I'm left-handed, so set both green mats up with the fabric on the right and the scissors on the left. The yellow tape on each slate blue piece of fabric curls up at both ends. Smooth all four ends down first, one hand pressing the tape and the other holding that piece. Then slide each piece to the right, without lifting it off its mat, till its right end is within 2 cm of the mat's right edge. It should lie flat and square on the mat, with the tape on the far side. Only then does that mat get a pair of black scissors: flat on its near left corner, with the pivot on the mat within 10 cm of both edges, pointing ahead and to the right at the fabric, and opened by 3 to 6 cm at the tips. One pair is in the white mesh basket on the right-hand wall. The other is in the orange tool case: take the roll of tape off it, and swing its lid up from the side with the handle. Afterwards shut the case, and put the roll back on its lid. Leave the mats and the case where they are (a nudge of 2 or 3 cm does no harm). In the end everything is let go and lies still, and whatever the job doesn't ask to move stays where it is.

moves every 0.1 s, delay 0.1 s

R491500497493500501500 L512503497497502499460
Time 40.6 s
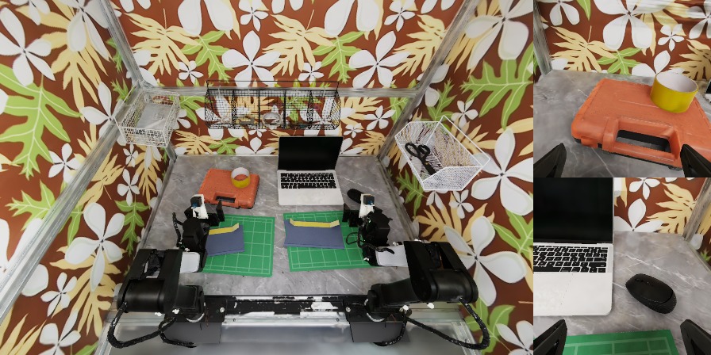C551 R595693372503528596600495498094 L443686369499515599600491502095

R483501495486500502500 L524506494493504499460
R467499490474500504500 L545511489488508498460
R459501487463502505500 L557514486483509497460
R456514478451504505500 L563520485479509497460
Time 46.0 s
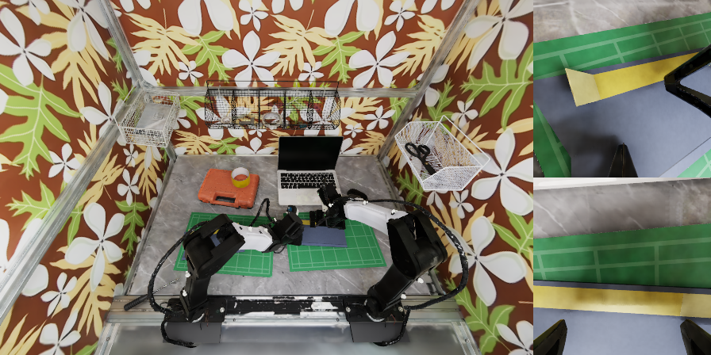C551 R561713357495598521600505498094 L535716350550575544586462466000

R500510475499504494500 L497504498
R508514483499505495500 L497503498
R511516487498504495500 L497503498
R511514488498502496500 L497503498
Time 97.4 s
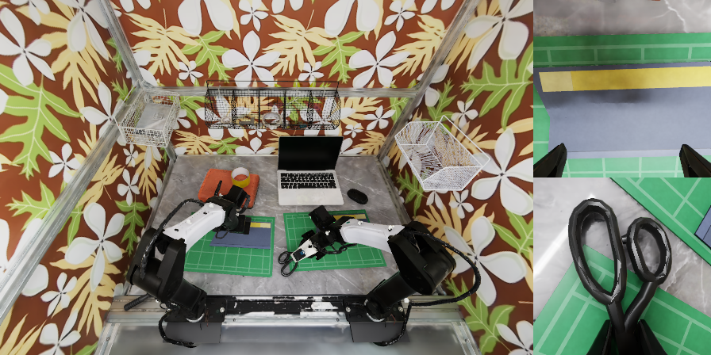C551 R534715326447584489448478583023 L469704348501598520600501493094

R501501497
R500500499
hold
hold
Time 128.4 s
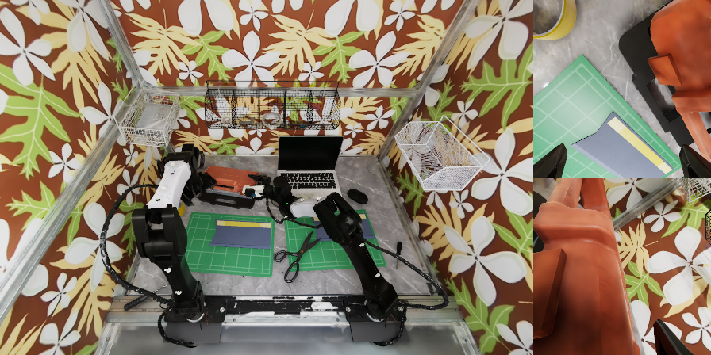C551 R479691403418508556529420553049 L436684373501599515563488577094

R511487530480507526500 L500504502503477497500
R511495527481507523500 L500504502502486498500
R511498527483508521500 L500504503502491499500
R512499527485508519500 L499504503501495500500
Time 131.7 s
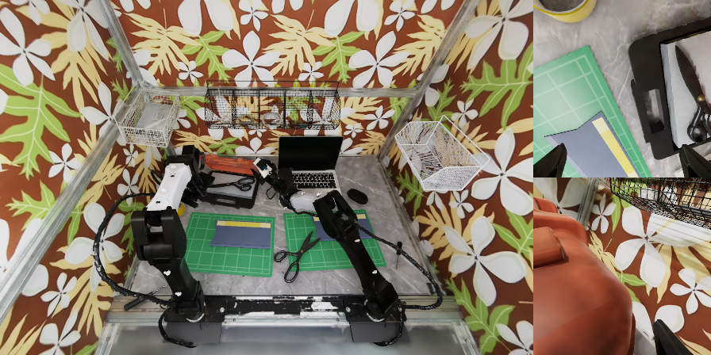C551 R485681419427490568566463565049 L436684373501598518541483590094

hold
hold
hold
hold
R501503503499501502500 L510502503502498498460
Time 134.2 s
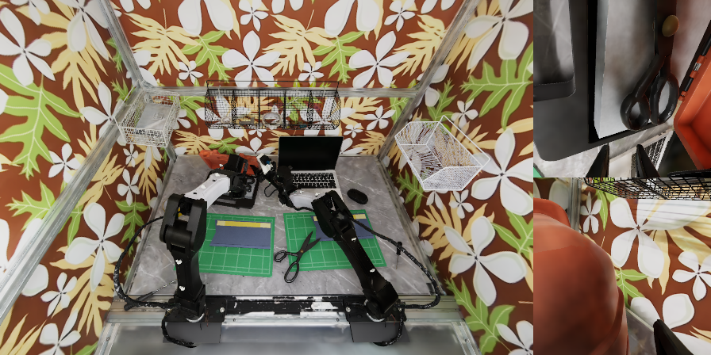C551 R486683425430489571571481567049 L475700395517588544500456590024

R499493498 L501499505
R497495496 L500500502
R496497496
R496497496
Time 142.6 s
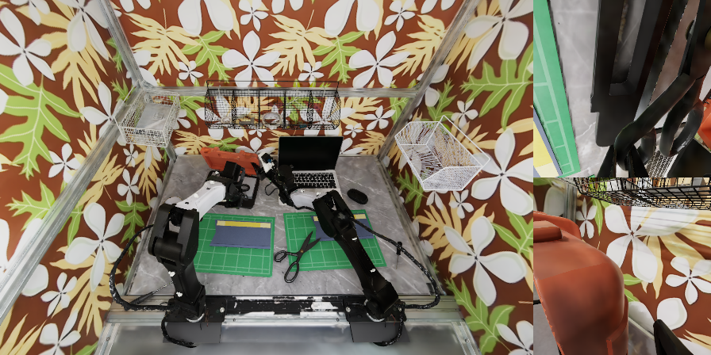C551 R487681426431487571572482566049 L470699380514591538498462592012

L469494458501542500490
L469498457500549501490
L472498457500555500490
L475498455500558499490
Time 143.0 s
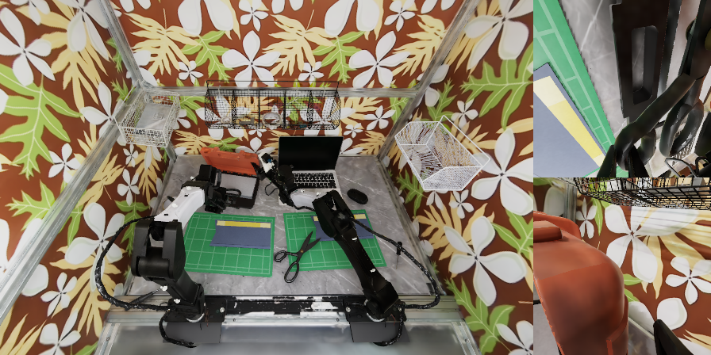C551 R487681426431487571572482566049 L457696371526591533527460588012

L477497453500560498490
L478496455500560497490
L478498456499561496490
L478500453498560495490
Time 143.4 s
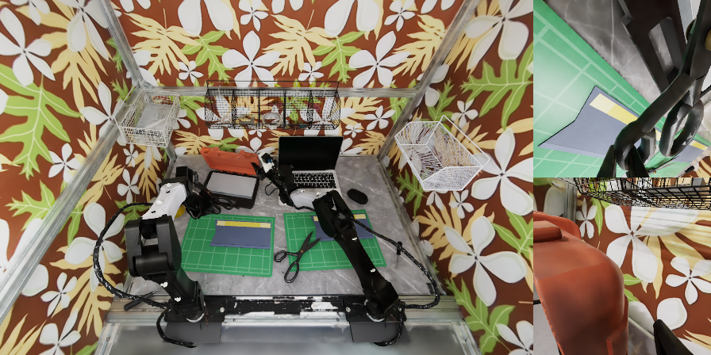C551 R487681426431487571572482566049 L445696362537591517567461563012

L478500451497560494490
L477499450496559493490
L475499450495559494490
L472500450494558494490
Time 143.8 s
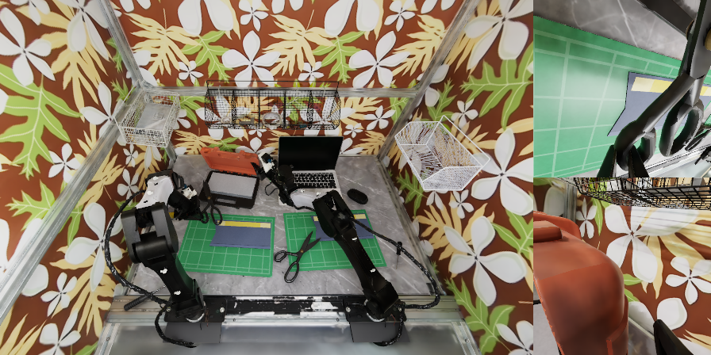C551 R487681426431487571572482566049 L434698354540592496590462520012

L471501449494558495490
L470500448493557495490
L469499448492557495490
L467500448490556495490
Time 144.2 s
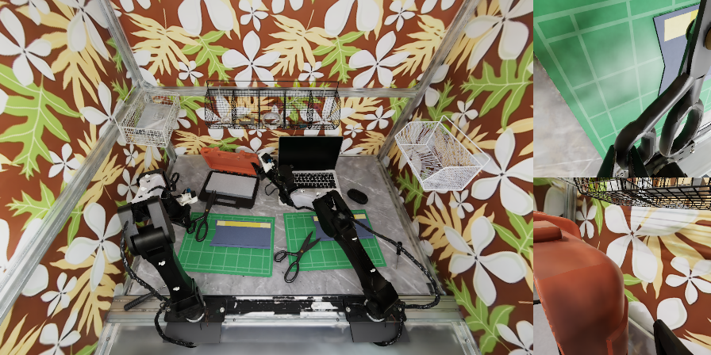C551 R487681426431487571572482566049 L422700346530593478589464471012

L466501449489556495490
L471507452489547494490
L477513453488538493490
L486521459488525493490
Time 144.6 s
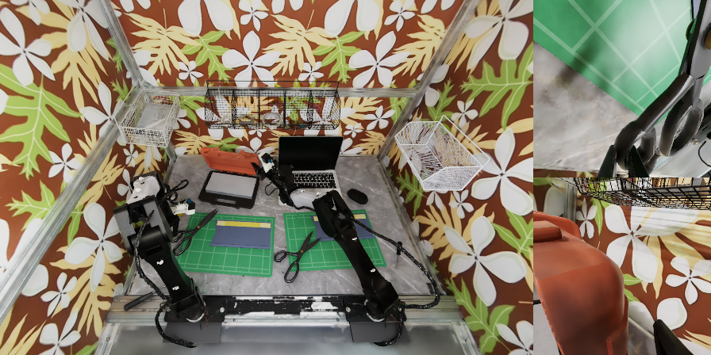C551 R487681426431487571572482566049 L410703338513593466566466433012

L492526466490515494490
L499526474491509494490
L505524477491505494490
L507518479492503494490
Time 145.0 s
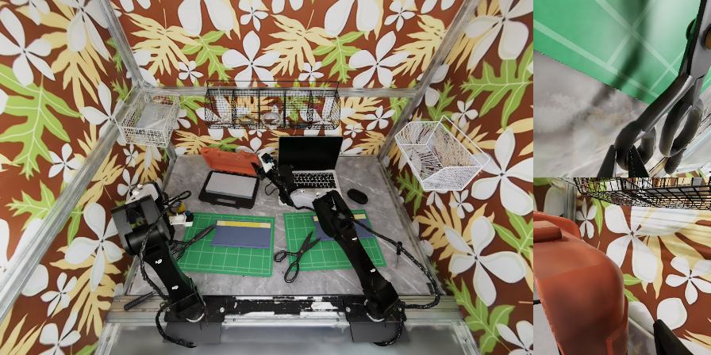C551 R487681426431487571572482566049 L405711333508592462555464424012

L509514479492501494490
L511506478491501493490
L511502477490501493490
L511500477490500493490
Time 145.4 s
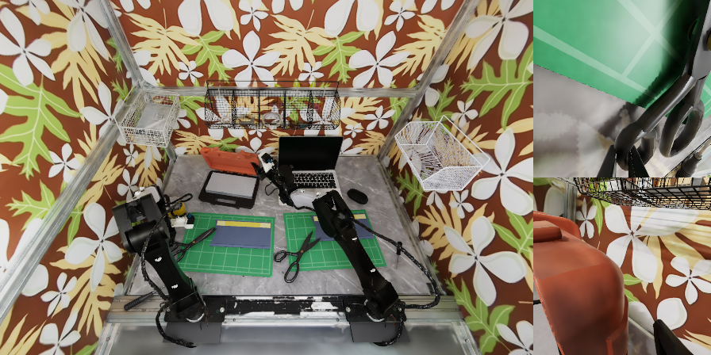C551 R487681426431487571572482566049 L404716334507593463554465423012

L511500477490500493490
L511500477490500493490
L511499477491500493490
L511499478491500494490
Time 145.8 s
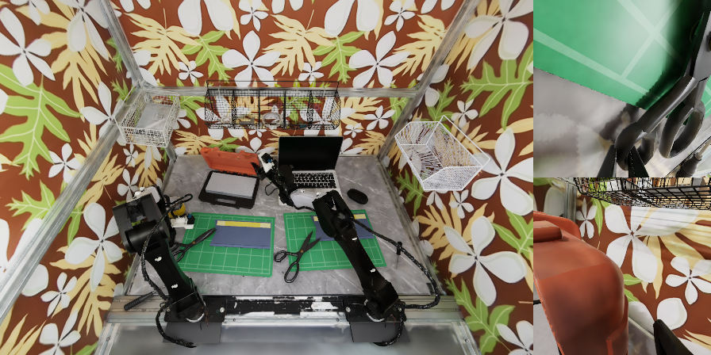C551 R487681426431487571572482566049 L404716333507592462553464423012

L510497481492500494490
L508496487494500496490
L506495491496500497490
L505496494497500498490
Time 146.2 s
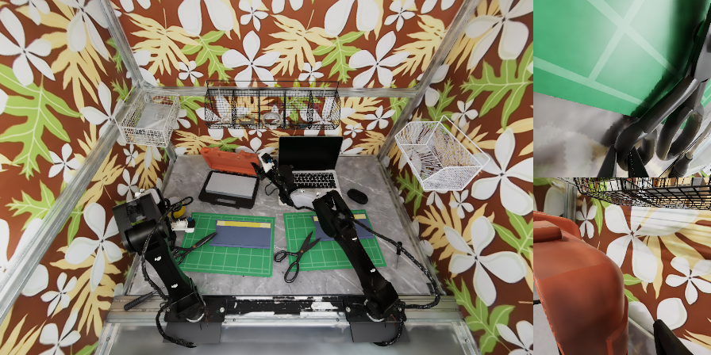C551 R487681426431487571572482566049 L406717329511590457552458425012

L503497496
L502498499
hold
hold
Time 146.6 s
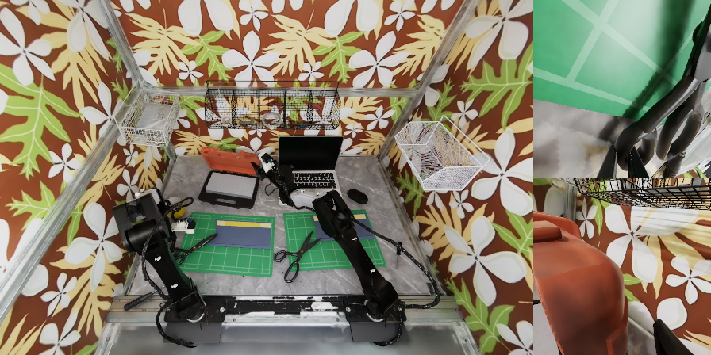C551 R487681426431487571572482566049 L407716328512588454551455427012

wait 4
R496502499501501499500 L500500501501500500514
R493504498502501498500 L500501501501500500513
R492503498502501498500 L500499501501500500511
R490502498502501498500 L498498503
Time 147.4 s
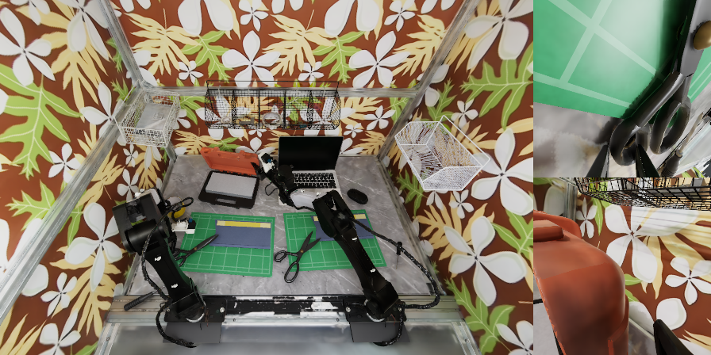C551 R487681426431487571572481566049 L407715327513588454551454427024

R491499498 L498488504503500502500
R492497499502501499500 L497477505503500502500
R494496496504500497500 L499475504510498505500
R494494493507500495500 L501476502515497507500
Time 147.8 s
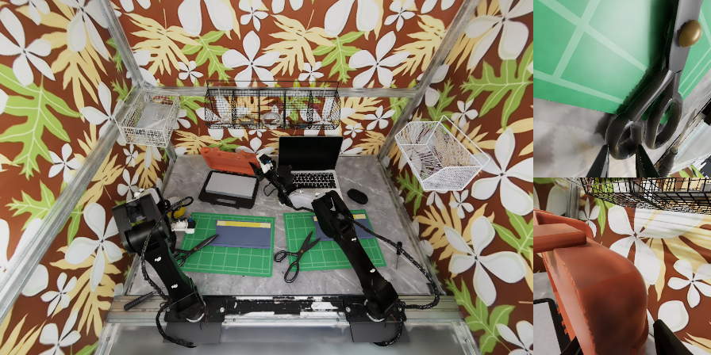C551 R485681425431487571572478566049 L408713327513588454551454427024

R493494488508499492500 L505486497524494510500
R491494484509498491500 L505497497530492512500
R490490481509497489500 L502504501534490514500
R490481481511496489500 L498506510537489516500
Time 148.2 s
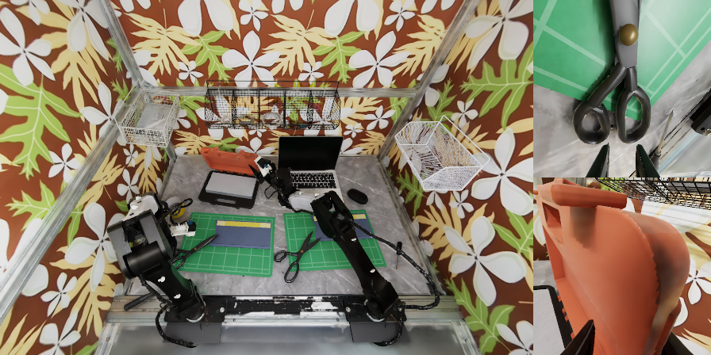C551 R485685423430490571570470565049 L413707321509595470555470422024

R490480478512495487500 L494506517534490515500
R488485476512494485500 L492504520531491513500
R489496478510494485500 L489502522525492511500
R489504482508494486500 L489501520521493509500
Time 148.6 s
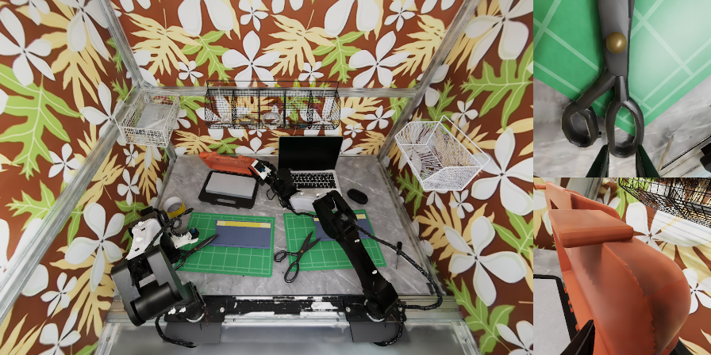C551 R484683418427492568564457563049 L415708318501600494562495422024

R492504487505496490500 L489499520516495507500
R494500492503497494500 L488498519512496506500
R495493494502498497500 L488498518510496505500
R497491498 L489498517508497504500
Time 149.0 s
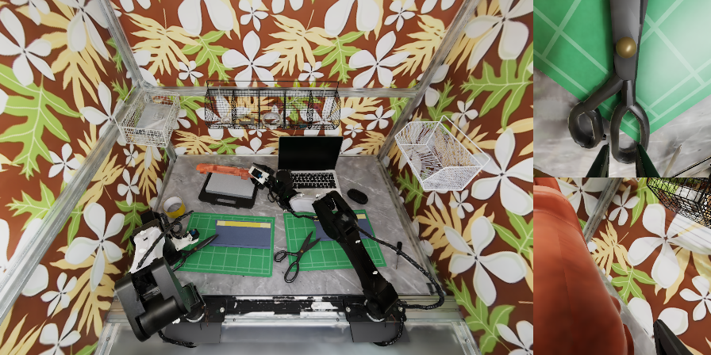C551 R482686414423496564555446564049 L415709319496600505564506424024

R498491498 L490498515508497504500
R498491498 L491498513507497504500
R498491499 L493499511505498503500
R498491499 L495499507504499502500
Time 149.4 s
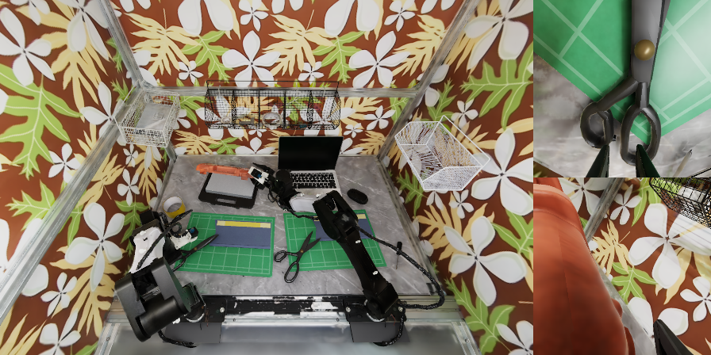C551 R482686414423498563554445564049 L414709321494599508566510425024

R498491499 L497499504
R499490499 L499499502
R499490499
R499491499502500502500
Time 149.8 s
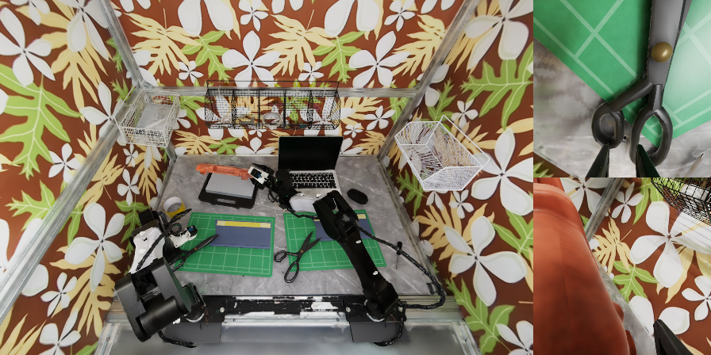C551 R482686414423499563553445565049 L413709323493599511566513426024

R499491499502500502500
R499491499502500502500
R499491499502500502500
R499491499502500502500
R500492500
R500492500
R500492500
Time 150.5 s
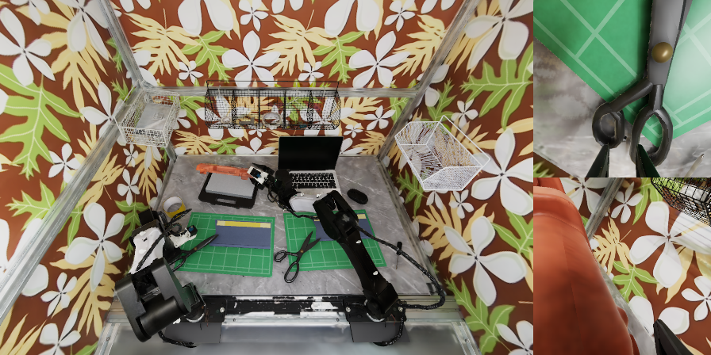C551 R482686414423499564554445564049 L413709323493599512566513426024

R500493500
R500493500
R500494500
R500495500
R500496500
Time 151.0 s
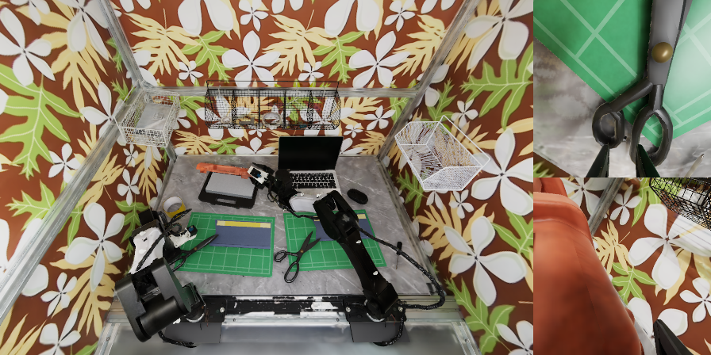C551 R482685414423498564554445564049 L413709323493599512566513426024

R500497500
R500498500
hold
hold
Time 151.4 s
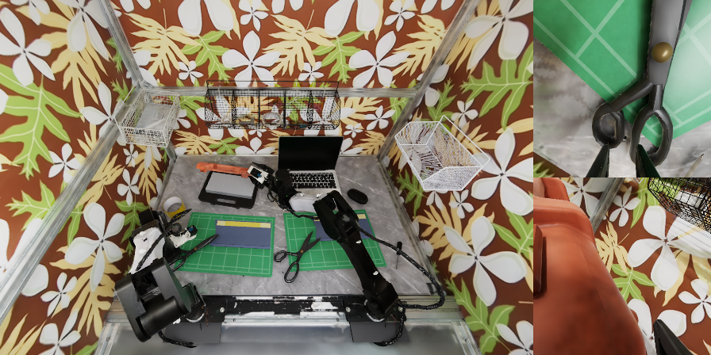C551 R482685414423497564554445563049 L413709323493599512566513426024

hold
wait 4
L498507498497501499515
L497513496494502497515
L498518495491503495508
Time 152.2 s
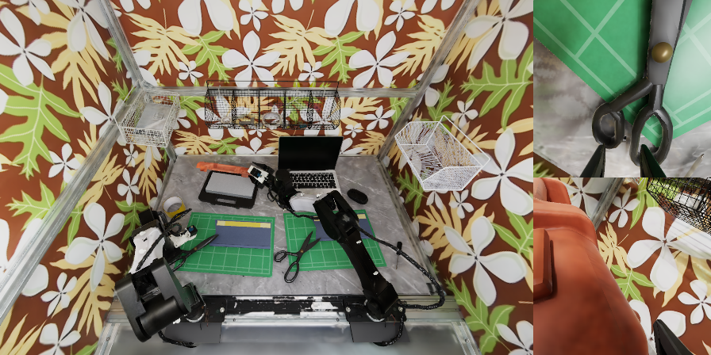C551 R482684414423497564555445563049 L413709323493599511566513426030

L498520496490502494500
L497514499492501496500
L496509502495501497500
L496505502
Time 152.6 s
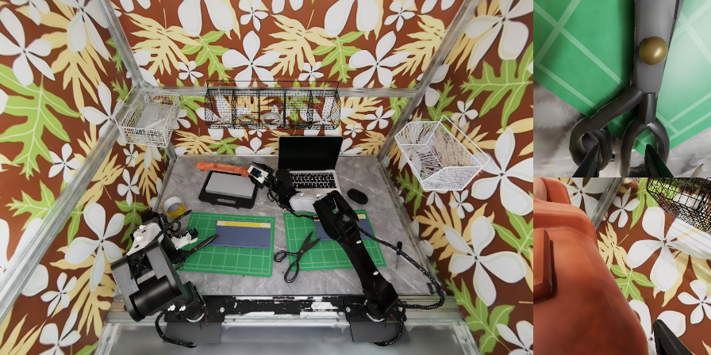C551 R482684414423497564555445563049 L413715321500600500565500424038

L497503501
L497502501
L497501501
L497501501
L497501501
L498501500
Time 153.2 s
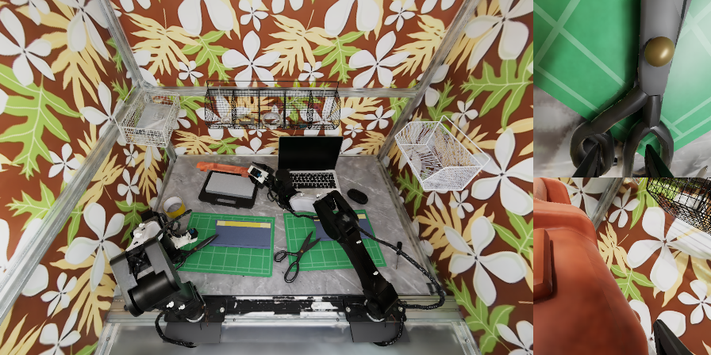C551 R482684414423497564555445563049 L413716321501600499565499424038

hold
hold
L499500500500500500536
L499500500500500500536
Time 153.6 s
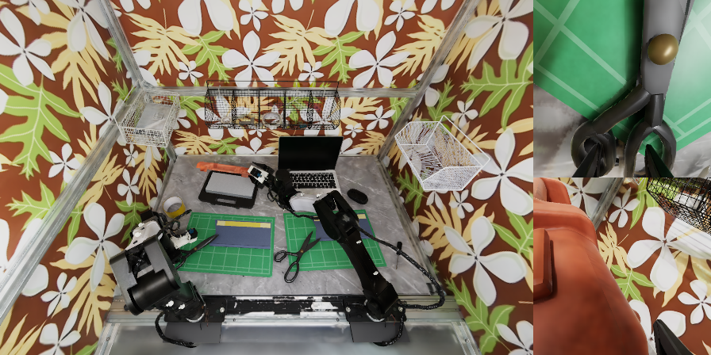C551 R482684414423497564555445563049 L413716321501600499565499424038

L500500500500500500520
hold
hold
hold
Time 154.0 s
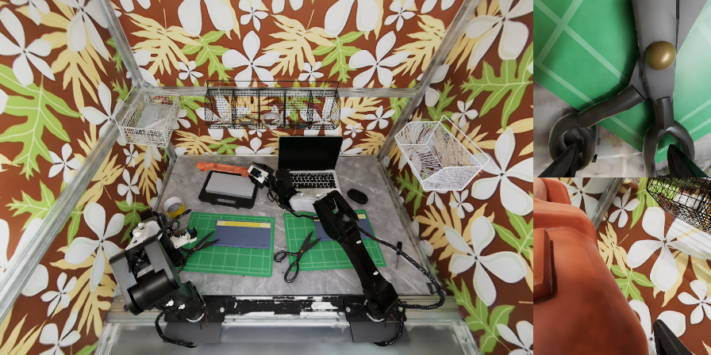C551 R482684414423497564555445563049 L412716322501600499565499424074

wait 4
R500497497502499498500 L501501499499500500495
R499494493505498495500 L500501499499500500495
R499497486510496488500 L500487500
R498501478514494483500 L501474500
R496512473517494477500 L504464516
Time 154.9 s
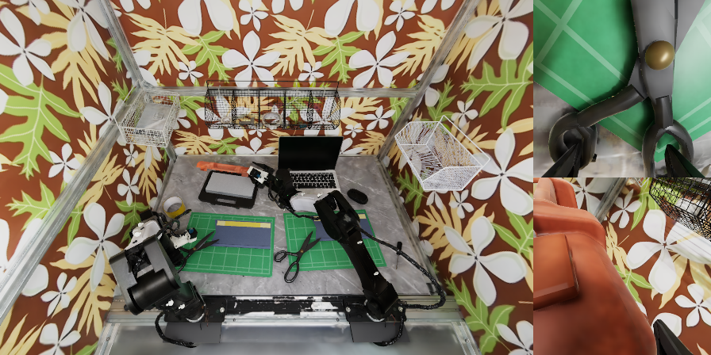C551 R482683412422498563551439561049 L412715322501600499565498424070

R494524471519494473500 L508462531501499500500
R492541472520495469500 L510468544505492497500
R491557473519496465500 L509477548508485493500
R492565476521497465500 L504485548515475489500
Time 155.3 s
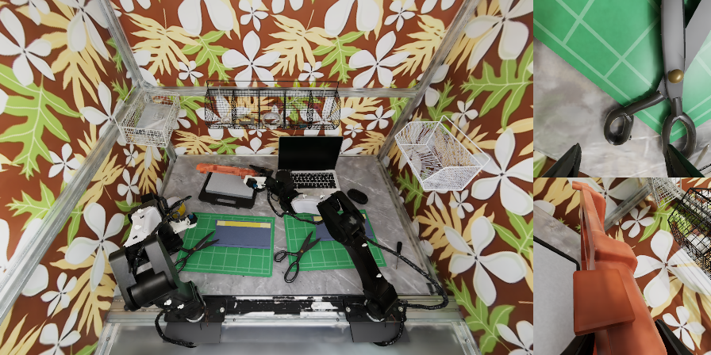C551 R480682405419501559534419548049 L413704334500600504565503424070

R495568478523498466500 L499487551521469486500
R503559484521499471500 L496487556526466485500
R508550488518500476500 L492485562529465485500
R514544488515501481500 L490486566528468487500
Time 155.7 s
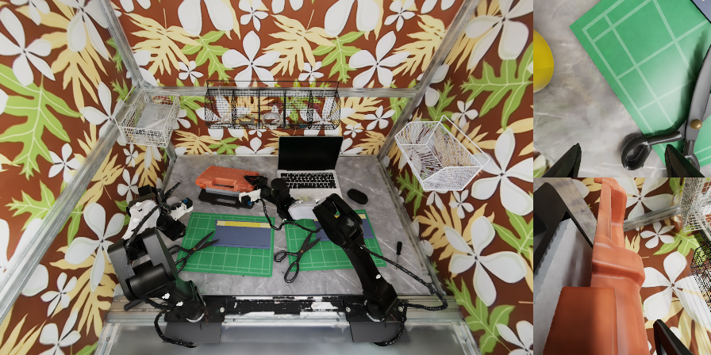C551 R477689398417507556512405530049 L413701344507598517581505441070

R519540488513501483500 L489486567527472488500
R522534488511502486500 L488491564521479491500
R523524489509502489500 L489492563517485494500
R523510490508502493500 L489492557513491497500
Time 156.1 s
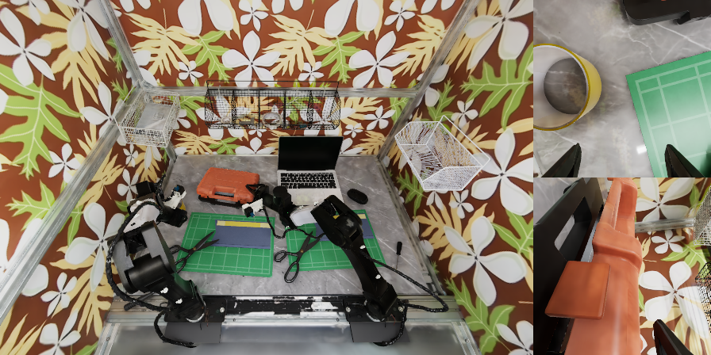C551 R479698392417512555497401517049 L410701359509592538595504468070

R523499491507502496500 L493493549510495499500
R525494490506501498500 L494493537508497500500
R527493488505501498500 L496494529506498500500
R527500490503502498500 L497493520505499500500
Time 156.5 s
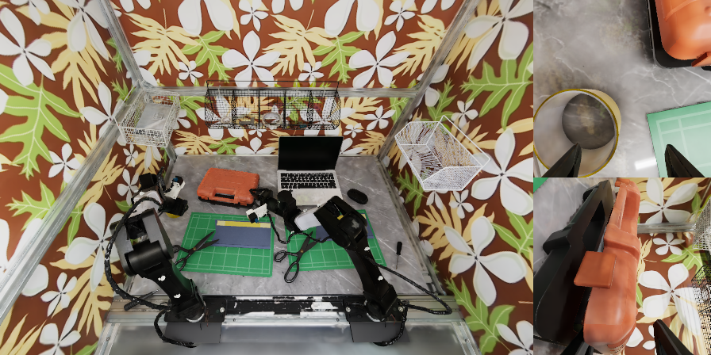C551 R485699387418513555492401512049 L408702373508589545597504475070

R526508492501502498500 L498493516505499501500
R519512496 L499493512505500501500
R514525497497501495500 L499493511505500501500
R511534498494500493500 L498493511505500501500
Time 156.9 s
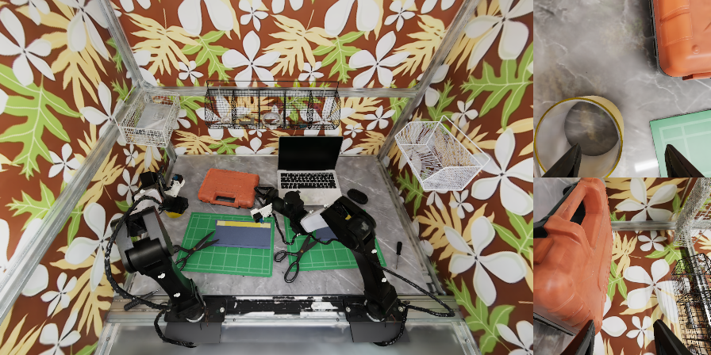C551 R489691385418506557497400506049 L407702375508589545597504475070

R510537498493500492500 L498493511505500501500
R510538498493500492500 L499494510504500501500
R510538498493501492500 L500495508503500500500
R509535499493501493500 L500497505
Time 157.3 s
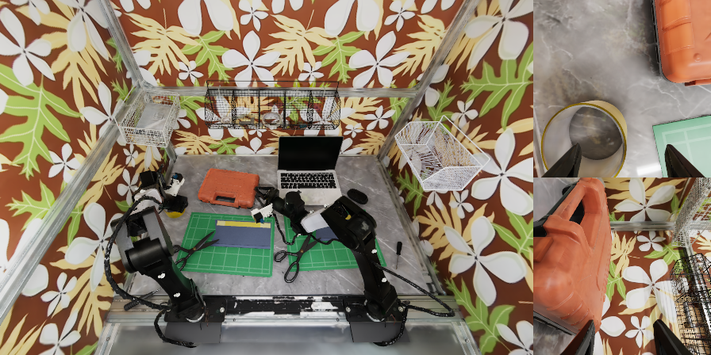C551 R490692385418506557497400506049 L407701376507588548597506475070

R506530499494500494500 L500499502
R503525499495500495500
R501520498496500496500
R500514498497500498500
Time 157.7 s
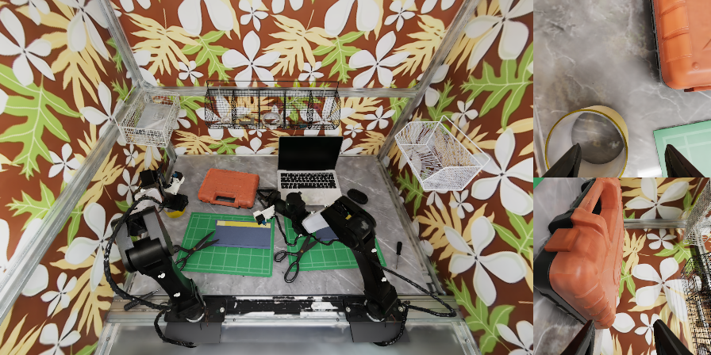C551 R492696385419511557493401509049 L407700378507587549597506475070

R500506499
hold
R499498500
R499497500
